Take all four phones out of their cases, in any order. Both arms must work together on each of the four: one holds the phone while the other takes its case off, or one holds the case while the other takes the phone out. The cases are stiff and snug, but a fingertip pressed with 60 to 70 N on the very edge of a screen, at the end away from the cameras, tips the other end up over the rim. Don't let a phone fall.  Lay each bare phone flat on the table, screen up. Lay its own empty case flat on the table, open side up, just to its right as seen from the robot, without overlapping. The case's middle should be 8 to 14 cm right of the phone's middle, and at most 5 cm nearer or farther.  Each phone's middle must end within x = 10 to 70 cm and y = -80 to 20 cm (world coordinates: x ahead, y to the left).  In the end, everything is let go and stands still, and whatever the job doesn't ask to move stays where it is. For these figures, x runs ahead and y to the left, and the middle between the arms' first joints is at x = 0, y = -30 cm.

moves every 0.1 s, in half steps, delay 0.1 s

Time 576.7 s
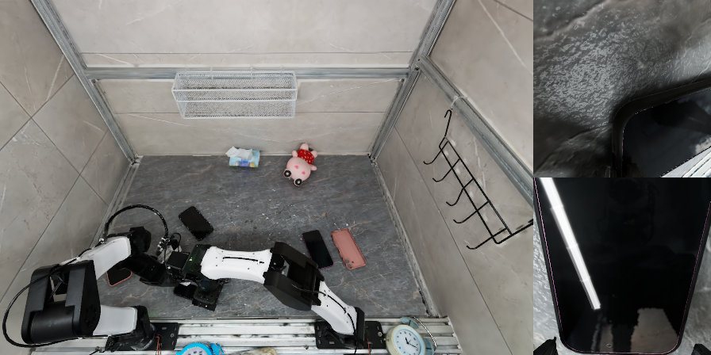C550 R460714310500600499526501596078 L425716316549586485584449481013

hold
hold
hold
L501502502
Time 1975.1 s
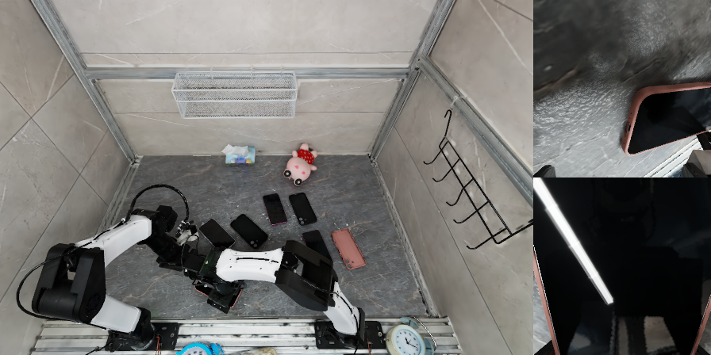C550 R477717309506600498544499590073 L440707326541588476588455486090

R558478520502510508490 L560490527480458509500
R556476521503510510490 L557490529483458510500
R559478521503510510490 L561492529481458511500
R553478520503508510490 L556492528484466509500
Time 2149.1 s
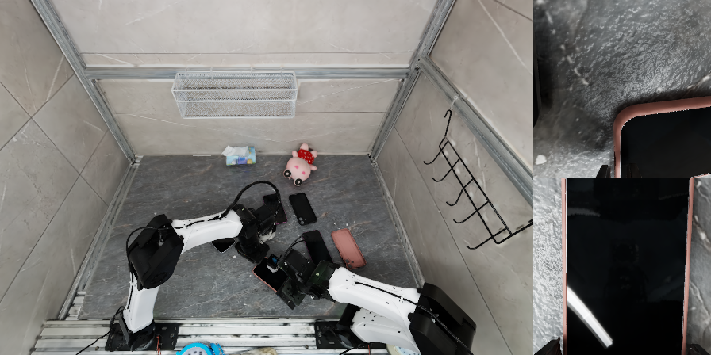C550 R519715315472594521562500579073 L493713334517597483578477442012

R549546462482500478500
R554548457481500476500
R559550454480500474500
R561552450479500473500
R566556447477500469500
R570558445475500468500
R570558445476500470500
R568554446476500470500
R568554446478500471500
R568554446477500469500
R568554446477500469500
R568554446477500469500
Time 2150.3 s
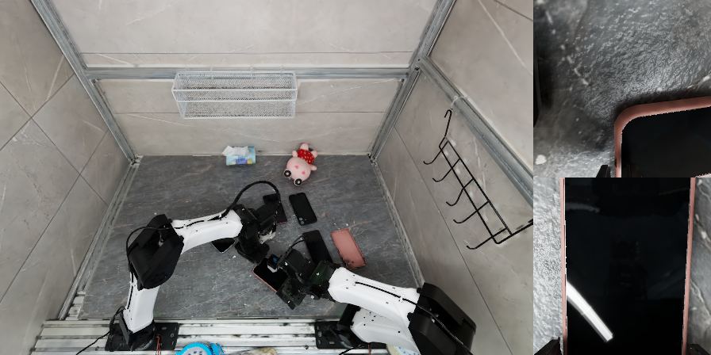C550 R519715315472594521562501578073 L493713334517597483578477442012

R568554446477500469500
R568554446477500469500
R568554446477500469500
R568554446477500469500 L500504500
R568554446477500469500 L500508500
R568554446477500469500 L500512500
R568554446477500469500 L500514500
R568554446477500469500 L494522497
R568554446477500469500 L487528494
R568554446477500469500 L483532491
R568554446477500469500 L490522494
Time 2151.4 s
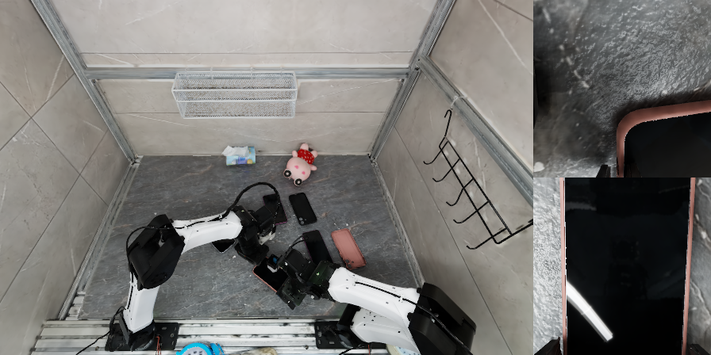C550 R519715315472594521562501578073 L492716334517597483578477442012

R568554446477500469500 L489522493498502504500
R568554446477500469500 L484526493496502509500
R568554446477500469500 L482530492495502512500
R568554446477500469500 L478534490494502517500
R568554446477500469500 L478534490493502516500
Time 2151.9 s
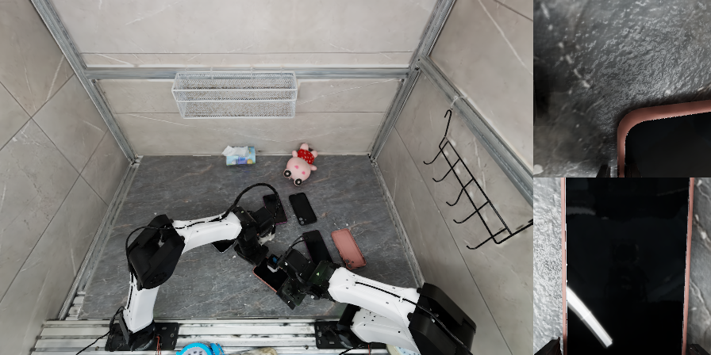C550 R519715315472594521562501578073 L492716334517597483578477442012

R568554446477500469500 L479534492495500515500
R568554446477500469500 L477534493496500514500
R568554446477500469500 L479534492496500514500
R568554446477500469500 L479534492496500514500
R568554446477500469500 L477534493496500514500
R568554446477500469500 L477534493496500514500
R568554446477500469500 L478534494496500514500
R568554446477500469500 L467544487495500519500
R568554446477500469500 L458554483493500523500
R568554446477500469500 L452560482490502527500
R568554446477500469500 L452560482490502527500
R568554446477500469500 L449566476489502529500
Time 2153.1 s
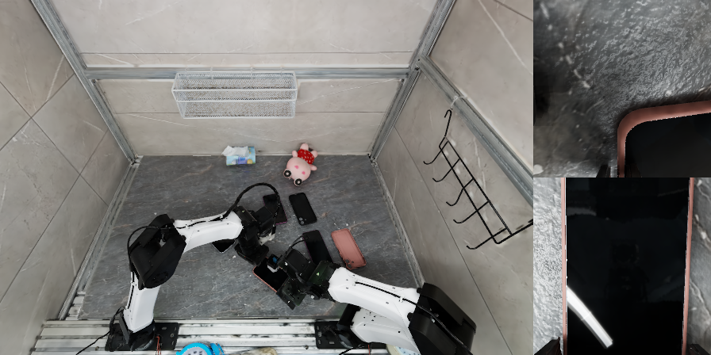C550 R519715315472594521562501578073 L492716334516597482579477443012

R568554446477500469500 L445570474490502531500
R568554446477500469500 L440574473489502532500
R568554446477500469500 L435578473488500535500
R568554446477500469500 L432582470486500536500
R568554446477500469500 L428586468487502538500
R568554446477500469500 L427586466485502539500
R568554446477500469500 L427586466485502539500
R568554446477500469500 L427586466485502539500
R568554446477500469500 L427586466485502539500
R568554446477500469500 L427586466485502539500
R568554446477500469500 L427586466485502539500
R568554446477500469500 L427586466485502539500
R568554446477500469500 L427586466485502539500
R568554446477500469500 L427586466485502539500
R568554446477500469500 L419594464486502543500
R568554446477500469500 L413600463485502546500
R568554446477500469500 L406604462484502549500
R568554446477500469500 L406604462484502549500
R568554446477500469500 L408604461484502549500
R568554446477500469500 L408604461484502549500
R568554446477500469500 L405606461485502550500
R568554446477500469500 L405606461485502550500
R568554446477500469500 L406604462485502550500
R568554446477500469500 L407604464487502549500
R568554446477500469500 L406604462487502549500
R568554446477500469500 L405604465487502549500
R568554446477500469500 L405604465487502549500
R568554446477500469500 L405604465487502549500
R568554446477500469500 L407604464487502549500
R568554446477500469500 L405604465487502549500
R568554446477500469500 L405604465487502549500
R568554446477500469500 L405604465487502549500
R568554446477500469500 L407604464487502549500
R568554446477500469500 L404604463487502549500
R568554446477500469500 L500500500500500500500
R568554446477500469500
R568554446477500469500 L494506497
R568554446477500469500 L491508496
R568554446477500469500 L480520493497500511500
R568554446477500469500 L472530491497500515500
R568554446477500469500 L465536488497500518500
R568554446477500469500 L465538488497500518500
R568554446477500469500 L460542487495500519500
R568554446477500469500 L457546486494500522500
R568554446477500469500 L453550483494500525500
R568554446477500469500 L449554481495500526500
R568554446477500469500 L445558481493500527500
R568554446477500469500 L442564480492500530500
R568554446477500469500 L441564479492500530500
R568554446477500469500 L441564479492502530500
R568554446477500469500 L441564479492502530500
R568554446477500469500 L443564478492502530500
R568554446477500469500 L441564479492502530500
R568554446477500469500 L441564479492502530500
R568554446477500469500 L443564478492502530500
R568554446477500469500 L441564479492502530500
R568554446477500469500 L441564479492502530500
R568554446477500469500 L430570483493500536500
R568554446477500469500 L420574486496500541500
R568554446477500469500 L412578489497500543500
R568554446477500469500 L412578489496500544500
R568554446477500469500 L406580490498500548500
R568554446477500469500 L400582491499500549500
R568554446477500469500 L396586493500498551500
R568554446477500469500 L390588495499498554500
R568554446477500469500 L386590495500498556500
R568554446477500469500 L386590495500498556500
R568554446477500469500 L387590497500498556500
R568554446477500469500 L385590498501498557500
R568554446477500469500 L383590499501498557500
R568554446477500469500 L382590497501498557500
R568554446477500469500 L384590496501498557500
R568554446477500469500 L385590498501498557500
R568554446477500469500 L386588499501498557500
R568554446477500469500 L385590498501498557500
R568554446477500469500 L382590497501498557500
R568554446477500469500 L382592497501498557500
R568554446477500469500 L383590499501500557500
R568554446477500469500 L385588498501500557500
R568554446477500469500 L385588498501498557500
R568554446477500469500 L382592497501498557500
R568554446477500469500 L382592497501498557500
R568554446477500469500 L382590497501498557500
R568554446477500469500 L386588499501498557500
R568554446477500469500 L386588499501498557500
R568554446477500469500 L385590498501498557500
R568554446477500469500 L382590497501498557500
R568554446477500469500 L382590497501498557500
R568554446477500469500 L384590496501498557500
R568554446477500469500 L385588498501498557500
R568554446477500469500 L385588498501498557500
R568554446477500469500 L385590498501500557500
R568554446477500469500 L500500500500500500500
R568554446477500469500
R568554446477500469500 L496502500
R568554446477500469500 L494504501
R568554446477500469500 L491506501500500504495
R568554446477500469500 L491506501500500504495
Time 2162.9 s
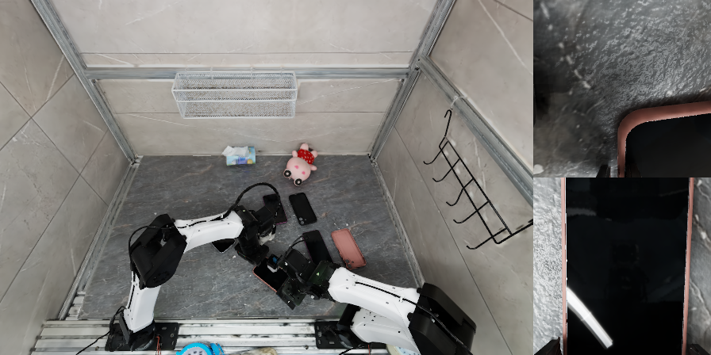C550 R519715315472594521562501578073 L492716334516597482579477443011

R568554446477500469500 L492506502500500504495
R568554446477500469500 L490506503
R568554446477500469500 L490508503
R568554446477500469500 L492508502
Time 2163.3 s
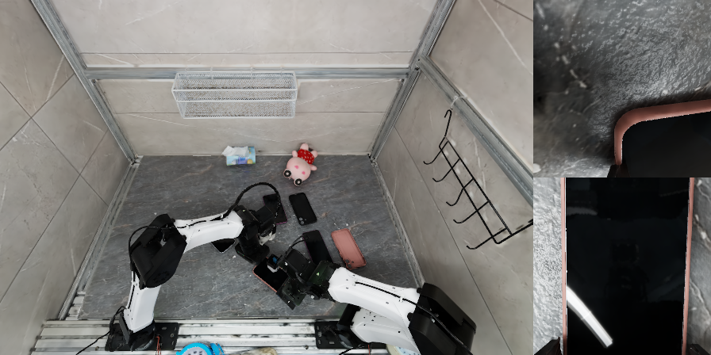C550 R519715315472594521562501578073 L492715334516597482579476443001

R568554446477500469500 L492506502
R568554446477500469500 L492508502
R568554446477500469500 L492506502
R568554446477500469500 L492506502
R568554446477500469500 L494506501
R568554446477500469500 L494506501
R568554446477500469500 L494506501
R568554446477500469500 L494506501
R568554446477500469500 L494506501
R568554446477500469500 L494506501
R568554446477500469500 L494506501502500503511
R568554446477500469500 L494506501502500503510
R568554446477500469500 L496504500501500502507
R568554446477500469500 L501504497
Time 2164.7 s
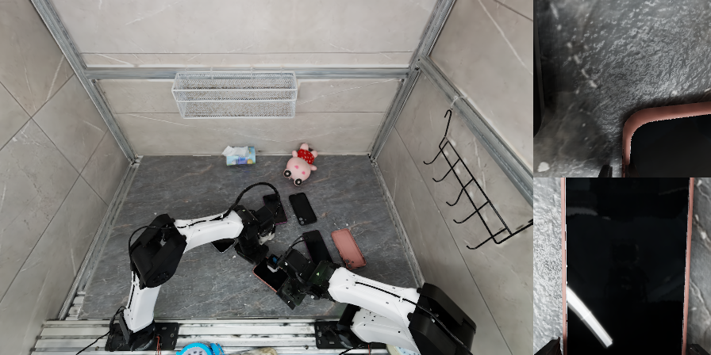C550 R519715315472594521562501578073 L492716334514597483579478443011

R568554446477500469500 L501504497
R568554446477500469500 L501504497
R568554446477500469500 L500504496
R568554446477500469500 L500504496
R568554446477500469500 L500504496
R568554446477500469500 L500504496
R568554446477500469500 L500504496
R568554446477500469500 L500504496
R568554446477500469500 L500504496
R568554446477500469500 L500504496
R568554446477500469500 L492512491496500505500
R568554446477500469500 L486520487495500507500
R568554446477500469500 L482526485493500509500
R568554446477500469500 L484526484493500509500
R568554446477500469500 L480530482493500511500
R568554446477500469500 L477534481491500512500
R568554446477500469500 L473538478490500515500
R568554446477500469500 L470542476490500515500
R568554446477500469500 L466548474490500518500
R568554446477500469500 L466548474490500518500
R568554446477500469500 L466548474490500518500
R568554446477500469500 L466546474490500518500
R568554446477500469500 L466546474490500518500
R568554446477500469500 L466546474488500519500
R568554446477500469500 L466546474488502519500
R568554446477500469500 L466546474490502518500
R568554446477500469500 L466546474488500519500
R568554446477500469500 L466546474488500519500
R568554446477500469500 L479524487494500510500
R568554446477500469500 L492500502500500504500
R568554446477500469500 L493496500499500498500
R568554446477500469500 L493490500498502492500
R568554446477500469500 L500492496498502492500
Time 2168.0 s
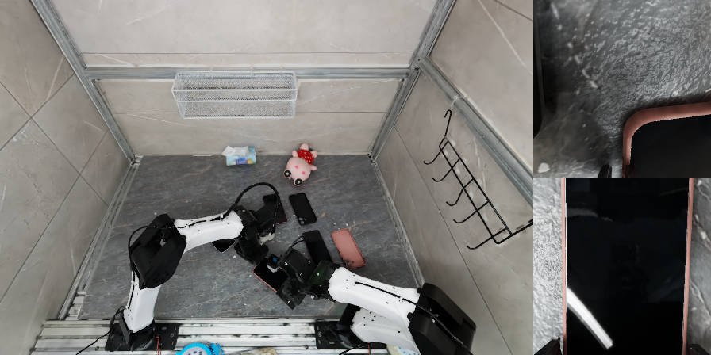C550 R519715315472594521562501578073 L491716334515597483579478443011

R568554446477500469500 L504492491499502494500
R568554446477500469500 L506492490
R568554446477500469500 L506496490
R568554446477500469500 L504498491
R568554446477500469500 L503502489
R568554446477500469500 L503506489
R568554446477500469500 L504508491
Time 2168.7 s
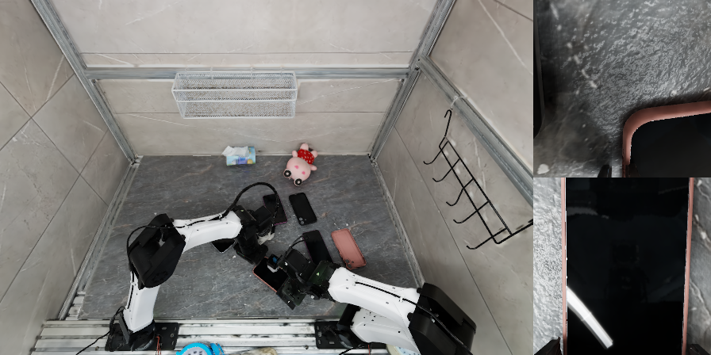C550 R519715315472594521562501578073 L491716334516597483579476443011

R568554446477500469500 L503512489
R568554446477500469500 L503512489
R568554446477500469500 L503512489
R568554446477500469500 L503510489
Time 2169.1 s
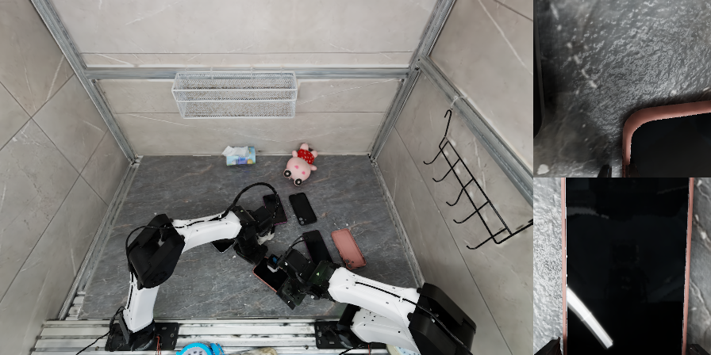C550 R519715315472594521562501578073 L491716334517597483578476443011

R568554446477500469500 L503510489
R568554446477500469500 L503510489
R568554446477500469500 L503510489
R568554446477500469500 L503510489
R568554446477500469500 L504510491
R568554446477500469500 L497500495498500501500
R568554446477500469500 L492488502500500504500
R568554446477500469500 L493478500498500501500
R568554446477500469500 L497470502499502498500
R568554446477500469500 L502470496
R568554446477500469500 L507470489
R568554446477500469500 L507478491
R568554446477500469500 L507486491
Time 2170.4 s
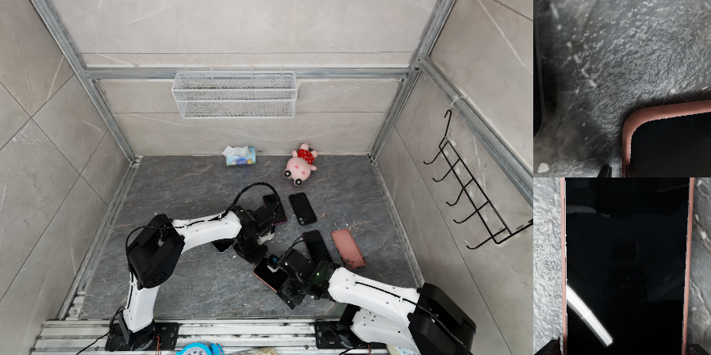C550 R519715315472594521562501578073 L491716334517597483578477442011

R568554446477500469500 L505488493
R568554446477500469500 L507494491
R568554446477500469500 L507500491
R568554446477500469500 L507500491
R568554446477500469500 L505502493
R568554446477500469500 L504506491
R568554446477500469500 L504510491
R568554446477500469500 L504514491
R568554446477500469500 L504514491
R568554446477500469500 L503514489
R568554446477500469500 L504514491
R568554446477500469500 L504512491
R568554446477500469500 L503514489
R568554446477500469500 L504512491
R568554446477500469500 L504512491
R568554446477500469500 L504512491
R568554446477500469500 L498500497498500501500
R568554446477500469500 L493488500500500504500
R568554446477500469500 L493480500498500501500
R568554446477500469500 L497470502497500499500
R568554446477500469500 L505470493
R568554446477500469500 L514470485
R568554446477500469500 L514472485
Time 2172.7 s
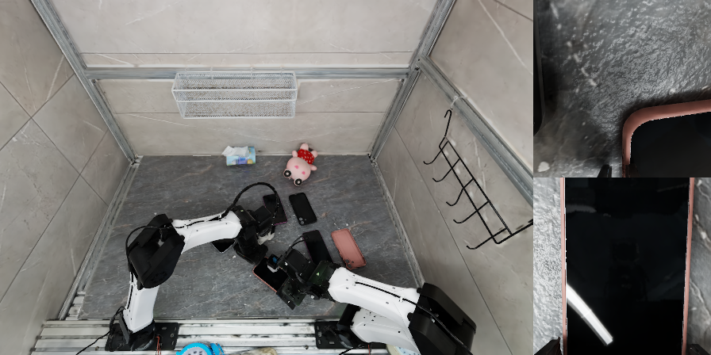C550 R519715315472594521562501578073 L491715334516597483578477442011

R568554446477500469500 L514480487
R568554446477500469500 L511488491
R568554446477500469500 L511490491
R568554446477500469500 L511494491497500495500
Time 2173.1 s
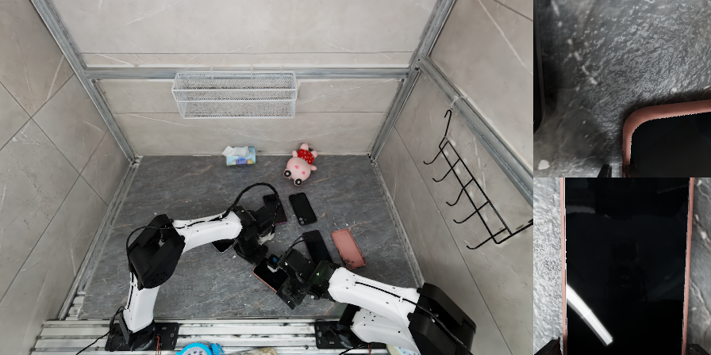C550 R519715315472594521562501578073 L491716334515597484579478443011

R568554446477500469500 L511500491497500495500
R568554446477500469500 L513500490497500495500
R568554446477500469500 L512504488
R568554446477500469500 L511508487
R568554446477500469500 L510510489
R568554446477500469500 L510514489
R568554446477500469500 L510514489
R568554446477500469500 L512514488
R568554446477500469500 L512514488
R568554446477500469500 L512514488
R568554446477500469500 L510514489
R568554446477500469500 L510514489
R568554446477500469500 L510514489
R568554446477500469500 L511514487
R568554446477500469500 L501502495498500501500
R568554446477500469500 L492488502500500504500
R568554446477500469500 L494480501497500499500
R568554446477500469500 L497470499497502495500
R568554446477500469500 L510470489497502495500
R568554446477500469500 L520470483497502495500
R568554446477500469500 L522470482
R568554446477500469500 L520480483
R568554446477500469500 L520488486497500495500
R568554446477500469500 L518490487496500493500
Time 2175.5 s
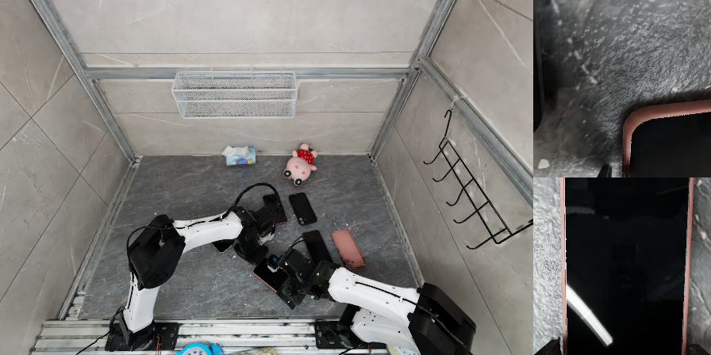C550 R519715315472594521562501578073 L491716334514598484579479443011

R568554446477500469500 L520494486496500493500
R568554446477500469500 L520500486496502493500
R568554446477500469500 L518500487496502493500
R568554446477500469500 L517504485496502493500
R568554446477500469500 L517508485496502493500
R568554446477500469500 L517512485496502493500
R568554446477500469500 L517514485496502493500
R568554446477500469500 L517514485496502493500
R568554446477500469500 L517514485496502493500
R568554446477500469500 L517514485496502493500
R568554446477500469500 L517514485496502493500
R568554446477500469500 L517514485496502493500
R568554446477500469500 L517514485496502493500
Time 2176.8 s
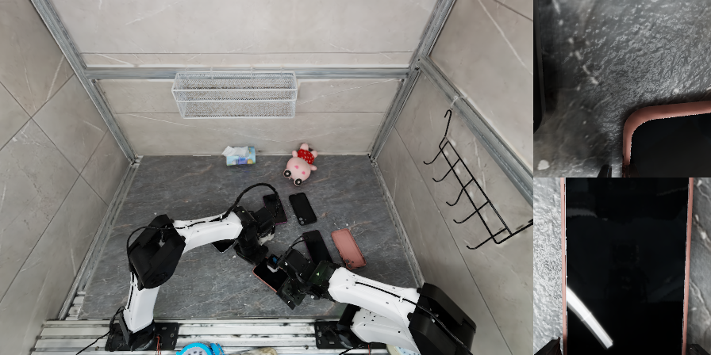C550 R519715315472594521562501578073 L491716334515598484579479443011

R568554446477500469500 L517514485496502493500
R568554446477500469500 L517514485496502493500
R568554446477500469500 L505502493496502493500
R568554446477500469500 L493488500496502493500
R568554446477500469500 L495480499496502493500
R568554446477500469500 L497470495495502496500
R568554446477500469500 L500470496
R568554446477500469500 L501470497
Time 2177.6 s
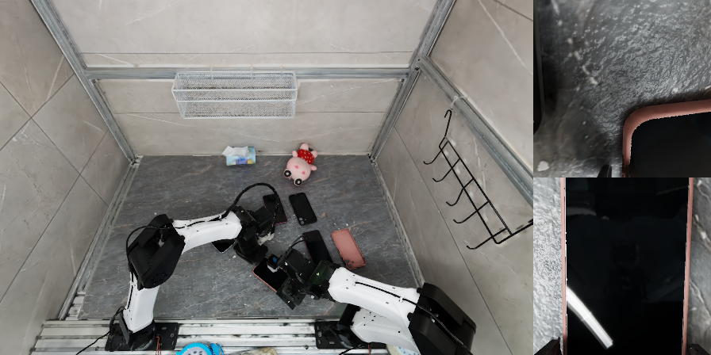C550 R519715315472594521562501578073 L491716334516597483579478443011

R568554446477500469500 L501472497
R568554446477500469500 L501472497
R568554446477500469500 L501472497
R568554446477500469500 L501472497
R568554446477500469500 L501474497
R568554446477500469500 L502476499
R568554446477500469500 L511478503502502492500
